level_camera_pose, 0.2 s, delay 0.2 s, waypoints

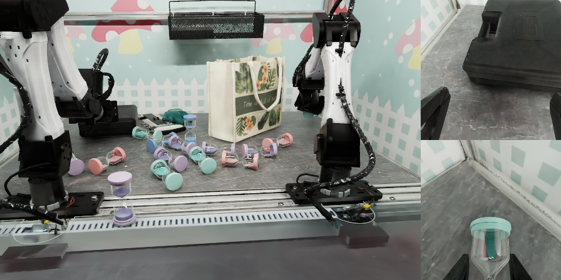R 403 287 1131, 38 61 70, 82 12 -56, 38. L -368 244 918, -31 32 90, 95 5 31, 93. Camera 346, 0 34 94, 100 0 0
R601572533538561570582512444038 L408561479469532590595505531093

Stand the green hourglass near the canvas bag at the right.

R600562528532570564575523438000 L422557484485536592599501516093
